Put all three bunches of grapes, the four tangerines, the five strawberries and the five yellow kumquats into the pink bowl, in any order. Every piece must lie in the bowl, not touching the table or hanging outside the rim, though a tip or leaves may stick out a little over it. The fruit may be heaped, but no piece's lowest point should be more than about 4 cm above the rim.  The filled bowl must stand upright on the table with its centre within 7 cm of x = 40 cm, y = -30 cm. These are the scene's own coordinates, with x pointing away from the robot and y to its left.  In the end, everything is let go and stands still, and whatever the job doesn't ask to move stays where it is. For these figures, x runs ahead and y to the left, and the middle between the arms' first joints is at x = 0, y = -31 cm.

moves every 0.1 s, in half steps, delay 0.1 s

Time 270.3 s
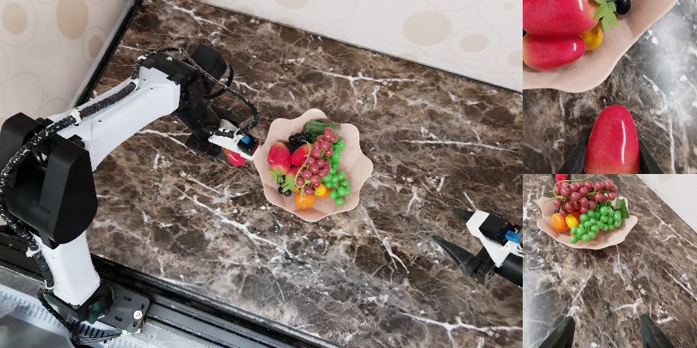C574 R585650267441554560563484576058 L487671309539589476449499414038

hold
L500504500
L500504500
L500504500
L500504500
L500504500
L500504500
L500504500
L500504500
hold
L518482496504494500500
L535458494507490499500
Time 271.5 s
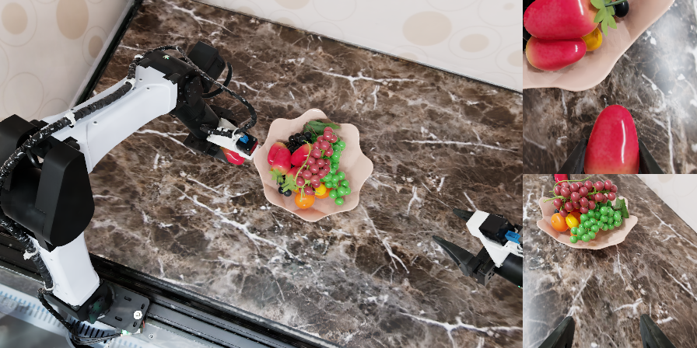C574 R585650267441554560563484576058 L487670309539589476448499414038

L550438491512484500500
L565422490517484498500
L570416498522480498500
L568418506522476498500
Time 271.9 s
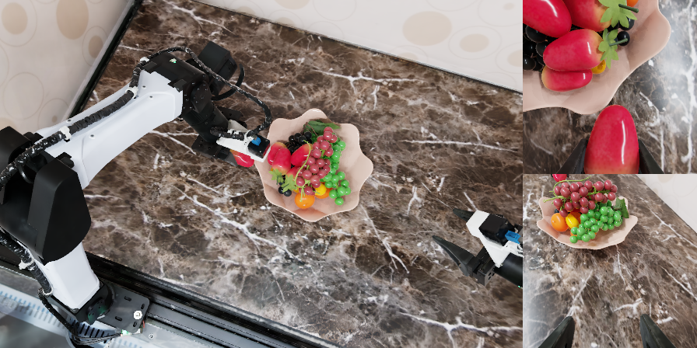C574 R585650267441554560563484576058 L494663305540589479452501412038

L569424508523474499500
L570428509523472499500
L576428508526472498500
L578428509527470497500
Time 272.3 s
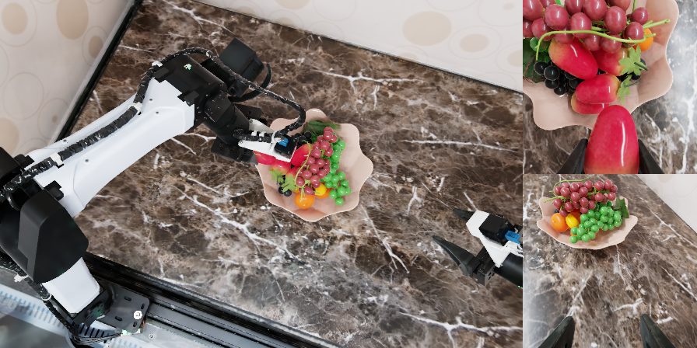C574 R585650267441554560563484576058 L504654303541591489460507409038

L578428511528470495500
L580428512529468493500
L585432515531466494500
L588438514532466492500
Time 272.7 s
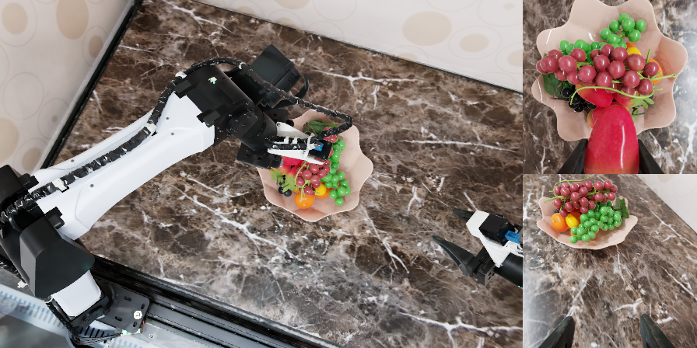C574 R585650267441554560563484576058 L515646301541591502468516406038

L592452515531466494500
L592472515528464495500
L595490518527462497500
L594496516530462496500
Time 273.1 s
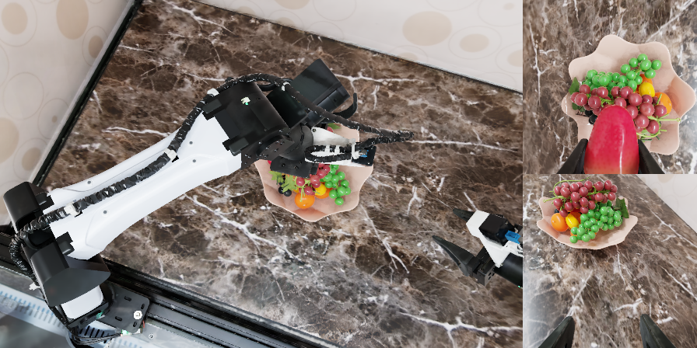C574 R585650267441554560563484576058 L529639298541590517479527406038

L591508518531462494500
L588520519530464491500
L577538522528466490500
L571548525526470489500
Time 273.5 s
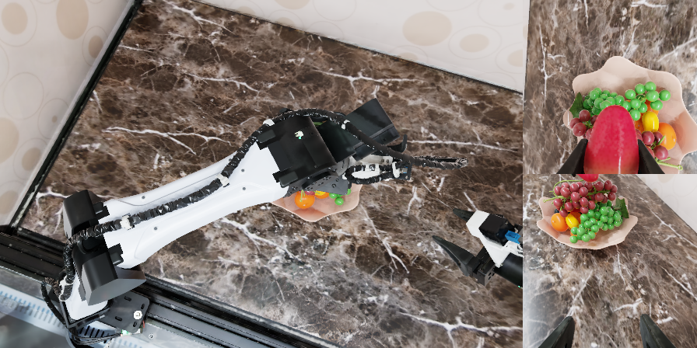C574 R585650267441554560563484576058 L541644296537589529488535407038

L561556527523474488500
L550558525521478487500
L538548523517482489500
L532544520515486490500
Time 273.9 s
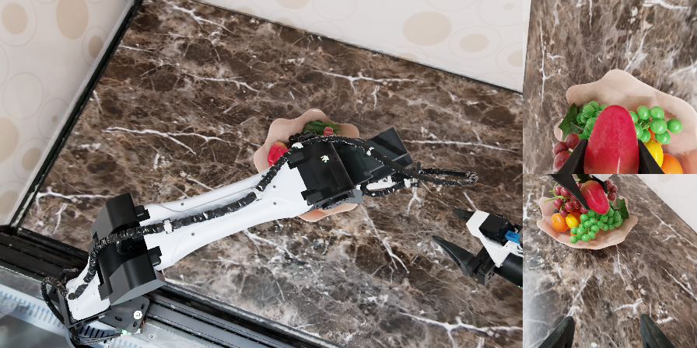C574 R585650267441554560563484576058 L547653297534587537496540409038

L531536519515488490500
L528536516515490490500
L527536513514492492500
L525530512512492491500
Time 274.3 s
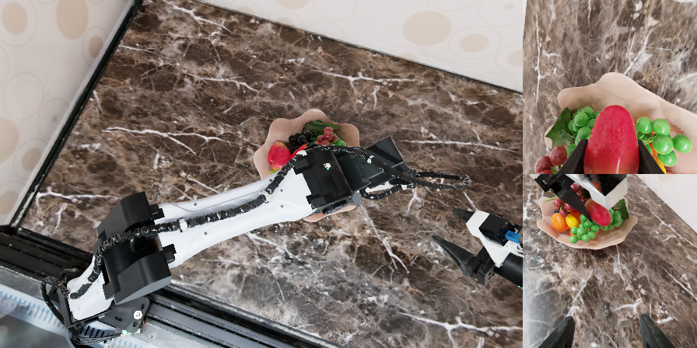C574 R585650267441554560563484576058 L548659298534585539499542409038

L523524513511492492500
L521520512511492492500
L521522512511494492500
L519526511510494494500
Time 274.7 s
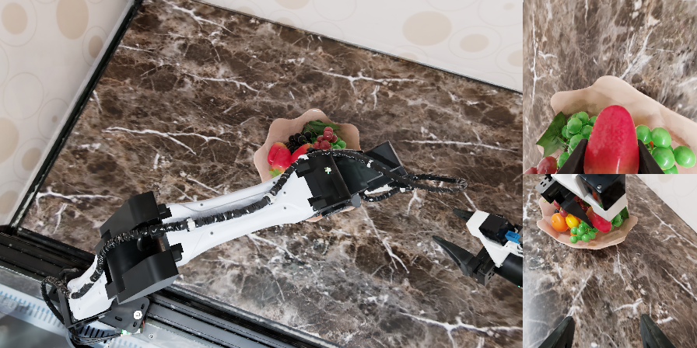C574 R585650267441554560563484576058 L549662298535585540500543410038

L517528510510494494500
L517522510510494494500
L517516510510494494515
L517510510510494494515
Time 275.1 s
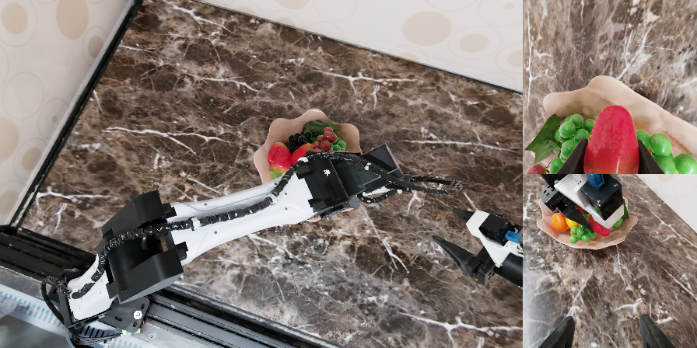C574 R585650267441554560563484576058 L549665298535585540500543410040

L517508510510494494509
L517510507510494494500
L517510507509494496500
L515510506507496495500
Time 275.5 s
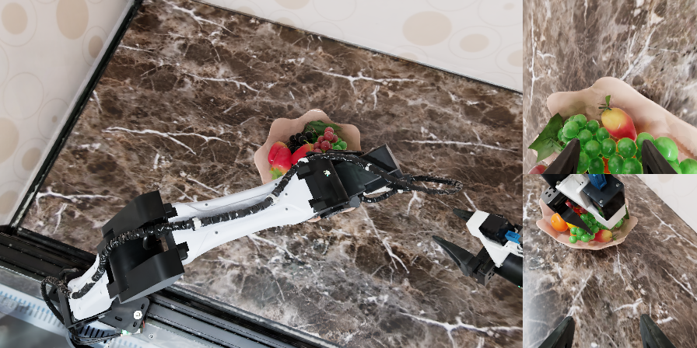C574 R585650267441554560563484576058 L550665299535584542501545411052

L510510503504496497500
L503506502
L500504500
hold
